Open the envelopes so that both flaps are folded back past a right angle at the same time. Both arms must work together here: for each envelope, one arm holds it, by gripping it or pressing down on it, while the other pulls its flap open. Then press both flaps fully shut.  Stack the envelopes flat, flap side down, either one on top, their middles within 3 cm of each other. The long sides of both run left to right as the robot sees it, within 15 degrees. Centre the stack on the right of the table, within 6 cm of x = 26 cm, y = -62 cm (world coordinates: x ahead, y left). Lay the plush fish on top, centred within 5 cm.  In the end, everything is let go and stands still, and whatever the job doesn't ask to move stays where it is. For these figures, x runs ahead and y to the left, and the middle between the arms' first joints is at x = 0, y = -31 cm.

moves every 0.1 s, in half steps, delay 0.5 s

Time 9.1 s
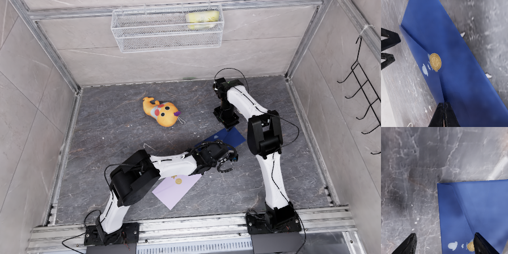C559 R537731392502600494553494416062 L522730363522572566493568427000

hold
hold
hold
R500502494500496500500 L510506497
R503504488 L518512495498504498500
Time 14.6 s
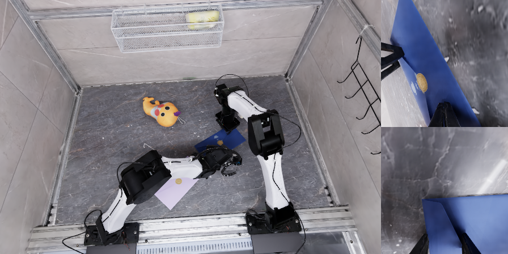C559 R540738389504600492555491417036 L528737363524570567493570429000

R502470500 L494518494
R502474502 L494518494
R502476502 L494518494
R502478502 L494518494
R502480502 L494518494
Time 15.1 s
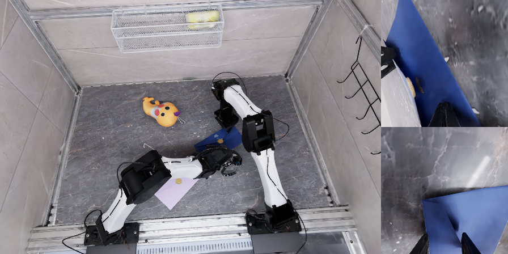C559 R540735389509597480554478419036 L528737363524570567493570429000

R502486504 L494518494
R500488504 L494518494
R500492504 L494518494
R500494504 L494518494
R500496504 L494518494
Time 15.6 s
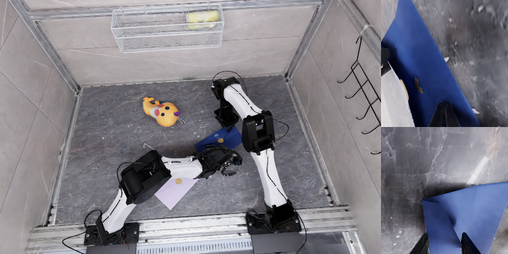C559 R540733389510597480555477419036 L528737363524570567493570429000

R500496504 L494518494
R500496504 L494518494
R500496504 L494518494
R500496504 L494518494
R500496504 L494518494
R500496504 L494518494
R500496504 L494518494
R498496504 L494518494
R498496504 L494518494
R498496504504502502527 L494518494
R498496504504502502527 L494518494
R496498500500500502518 L494518494
R497506490494500504500 L494518494
R497512486490500501500 L494518494
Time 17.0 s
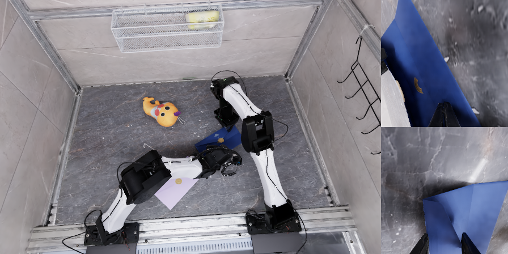C559 R540732389512597480555477420036 L528737363524570567493570429000

R497512486490500501500 L494518494
R497512486490500501500 L494518494
R497512488492500502500 L494518494
R485492515523500517500 L494518494
R473472542552500533500 L494518494
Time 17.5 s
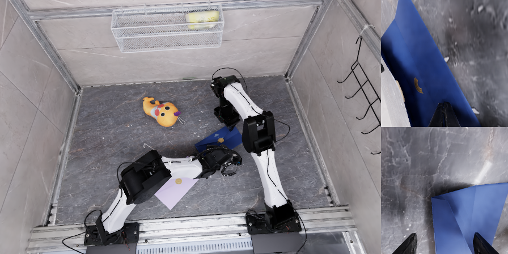C559 R540730391512598485554481418061 L528737363524570567493570429000

R478470533562498538500 L494518494
R477458543570498540500 L494518494
R483472543564498536500 L494518494
R488494537556498534500 L494518494
R490510531548496529500 L494518494
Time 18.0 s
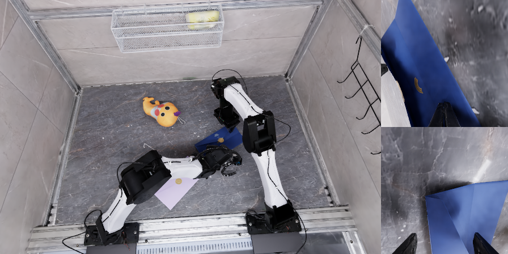C559 R540734387509598484554481418061 L528737363524570567493570429000

R490508527546496527500 L494518494
R488498531541496521500 L494518494
R486494533535496516500 L494518494
R484490539523496511500 L494518494
R482496539516496507500 L494518494
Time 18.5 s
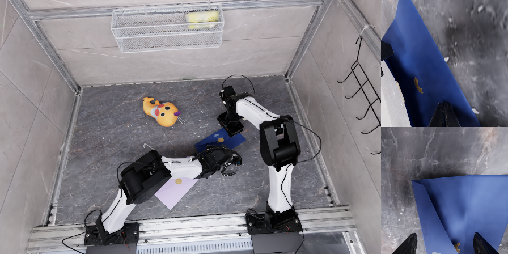C559 R540734383490599512553515417061 L528737363524570567493570429000

R477496543512498505500 L494518494
R473496546508498502500 L494518494
R467488544508498502500 L494518494
R466482536 L494518494
R466482526502498500500 L494518494
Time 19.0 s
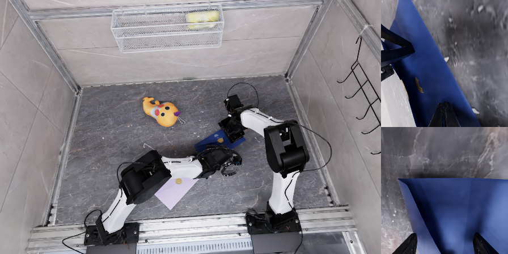C559 R538735384484596521552526419061 L528737363524570567493570429000

R471486522 L494518494
R474496524496500496500 L494518494
R476502525492500494500 L494518494
R476506527493500492500 L494518494
R480510527495500492500 L494518494
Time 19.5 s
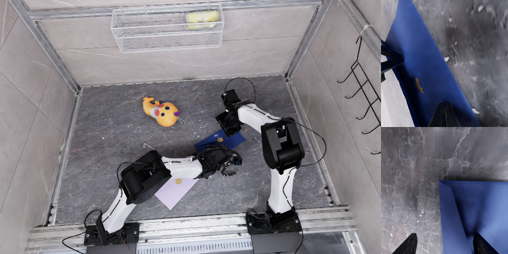C559 R534732391482596523552529420061 L528737363524570568493571429000

R485510521497500492500 L494518494
R487510523497502492500 L494518494
R486506525498502494500 L494518494
R486504527 L494518494
R489502523 L494518494
